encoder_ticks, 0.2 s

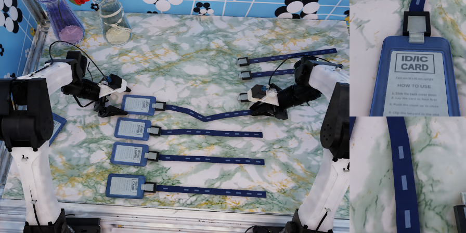R joints -8 129 85 -58 -43 -104, 379 -245 14, -4 70 -72, 100 2 -4, 17. L joints 1 136 91 -50 57 96, 412 168 13, -5 -84 -55, -100 5 0, 80. Camera 3 -5 852, 39 1 -92, 1 -100 -1
1957,3514,3020,1387,1556,865,17,2056,3600,3089,1476,2694,3146,80

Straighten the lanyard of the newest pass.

1936,3480,3003,1402,1547,892,2,2056,3600,3089,1476,2694,3146,80
